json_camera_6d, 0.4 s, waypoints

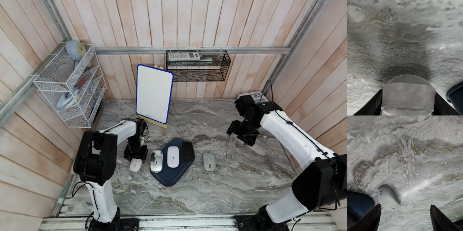R 302 109 731, 2 52 86, 83 47 -30, 67. L -189 237 811, -3 81 59, 100 8 -5, 59. Camera 800, 0 -63 -77
{"right": {"position": [0.302, 0.109, 0.731], "rotation": [0.556, -0.718, 0.418, 0.831, 0.465, -0.305], "gripper": 0.067}, "left": {"position": [-0.189, 0.237, 0.811], "rotation": [0.090, -0.586, 0.805, 0.995, 0.081, -0.053], "gripper": 0.059}}

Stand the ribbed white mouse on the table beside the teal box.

{"right": {"position": [0.302, 0.109, 0.731], "rotation": [0.556, -0.719, 0.418, 0.831, 0.465, -0.305], "gripper": 0.067}, "left": {"position": [-0.189, 0.238, 0.812], "rotation": [-0.091, -0.581, 0.808, 0.995, -0.077, 0.057], "gripper": 0.047}}
